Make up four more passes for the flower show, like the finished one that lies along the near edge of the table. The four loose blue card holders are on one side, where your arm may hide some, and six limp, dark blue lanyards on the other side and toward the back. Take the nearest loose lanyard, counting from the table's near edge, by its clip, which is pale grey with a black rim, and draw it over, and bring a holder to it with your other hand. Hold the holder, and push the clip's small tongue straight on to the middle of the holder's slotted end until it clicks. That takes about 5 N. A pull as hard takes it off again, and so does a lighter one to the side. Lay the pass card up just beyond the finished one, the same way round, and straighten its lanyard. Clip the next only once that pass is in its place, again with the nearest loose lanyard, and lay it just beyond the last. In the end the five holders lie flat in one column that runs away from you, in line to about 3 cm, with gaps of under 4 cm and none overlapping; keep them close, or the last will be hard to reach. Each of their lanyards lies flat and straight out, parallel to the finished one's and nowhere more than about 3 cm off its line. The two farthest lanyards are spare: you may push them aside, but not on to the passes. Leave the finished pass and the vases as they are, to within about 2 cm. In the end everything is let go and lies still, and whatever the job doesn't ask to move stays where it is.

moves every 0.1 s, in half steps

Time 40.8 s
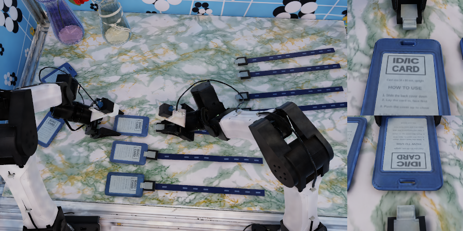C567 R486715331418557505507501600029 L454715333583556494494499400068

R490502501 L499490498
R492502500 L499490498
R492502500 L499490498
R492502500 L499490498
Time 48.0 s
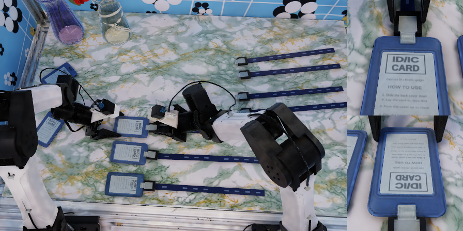C567 R480716331417555506507500600029 L454715332582557494493499400068

R503502497
R503504497
R503504497
R503504497
R503504497
R503504497
R503504497 L499502502502500501514
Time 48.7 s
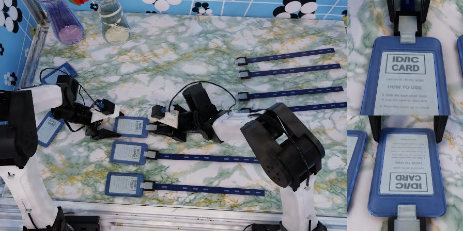C567 R480716330416555506506500600029 L454716333582557494493499400069

R503504497 L499500502502500501513
R503504497 L499502502502500501511
L500500494
L500500494
L500500494
L500500494
L500500494
L500500494
L500500494
L500500494
L500500494
L500500494
L500500494
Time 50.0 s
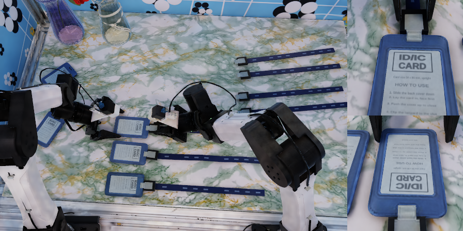C567 R480716330416554505506500600029 L454716334582557495494501400080

L500500494
L500500494
L501500496
L501500496
L501500496
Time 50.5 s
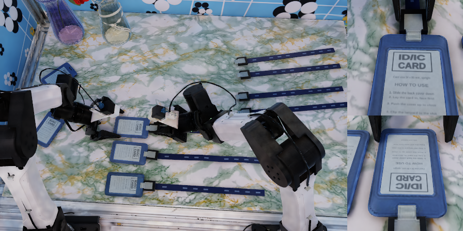C567 R480716330416554505506500600029 L454716333582557495494501400080

R501502502499502498517 L501500496
R500502500499502498517
R500502500499502498514
R500502508503506497500
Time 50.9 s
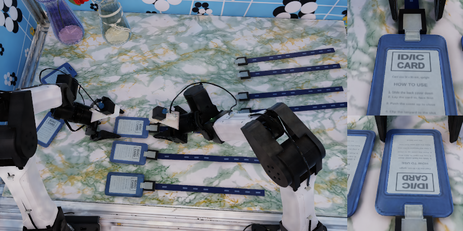C567 R481715329416554503504501600044 L453716333582557495494501400080

R499502509503506497500
R499502509501506498500
R498484513504506501500 L498482507504500499500
R498464520509506503500 L496466514512498498500
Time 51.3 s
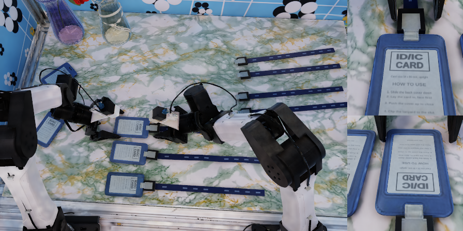C567 R481715329416554503504501600044 L453716333581558495493500400080

R504440520513506509500 L487444521517496495500
R507416523517506514500 L479422527522494491500
R526388523519504515500 L462404533524490489500
R538360528524502518500 L447398533524486491500
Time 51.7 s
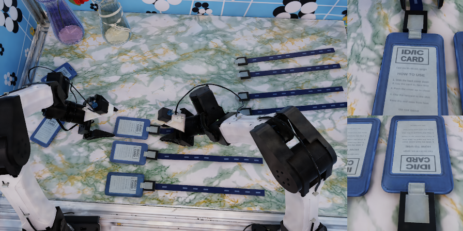C567 R488714326419558503508506599044 L448709333580559500496505400080

R549358531527496519500 L434408531520482492500
R552366532527488521500 L425418529519480492500
R555392531525486522500 L426436539509478503500
R559414528525484520500 L427446549500474515500
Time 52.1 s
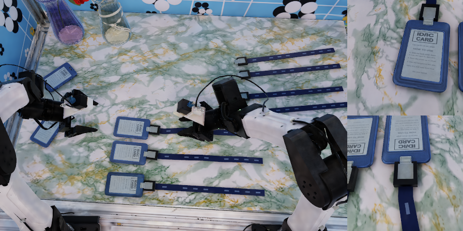C567 R502707328420560504511508599044 L436702335578561510507508401080

R558416533527486521500 L435454562499474523500
R557414535530484522500 L437458567499470525500
R558412539532486522500 L432464567497468526500
R557412543534486521500 L431468567495466525500
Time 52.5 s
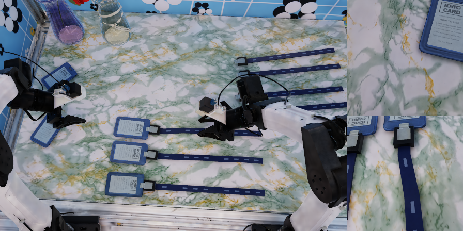C567 R516707327420560500511514598044 L426700342566573515516505402080

R557410551538486522500 L429470570495466525500
R559410555539486519500 L429476570494464523500
R563418556539488517500 L432484567490464522500
R565428555536488516500 L432490565487464521500
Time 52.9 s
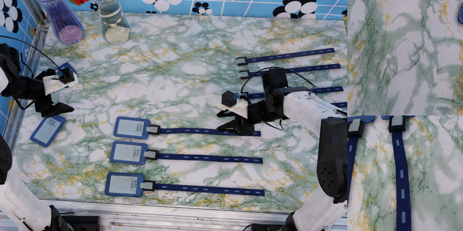C567 R530702330419559501510512599044 L416698349551584519529504404080

R569440554534490515500 L432490565487466521500
R571448556531492513500 L432488567489466520500
R574454557531492512500 L432488567491466519500
R575458561530494510500 L432492567491464517500
